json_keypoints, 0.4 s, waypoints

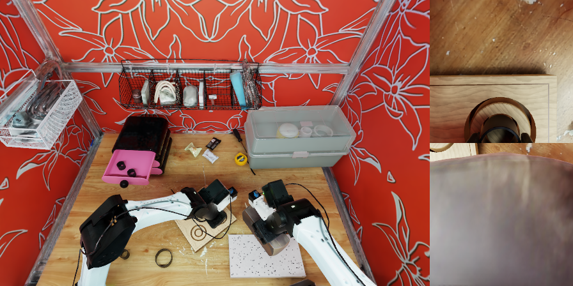R 206 -225 123, 20 13 -97, 54 -84 0, 65. L 284 -68 42, 24 -32 -92, -79 -61 0, 29. Camera -74 -65 877, 66 2 -75, 2 -100 -1
{"right": {"points": [182.3, -240.7, 239.4, 183.6, -189.2, 123.1, 229.4, -260.8, 122.9]}, "left": {"points": [255.5, -30.5, 152.0, 264.9, -83.4, 42.0, 303.9, -53.1, 41.8]}}

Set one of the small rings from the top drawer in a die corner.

{"right": {"points": [182.7, -240.8, 239.5, 194.6, -206.8, 122.9, 218.5, -244.0, 122.9]}, "left": {"points": [254.8, -28.9, 142.8, 256.6, -84.0, 31.4, 307.5, -44.3, 31.3]}}
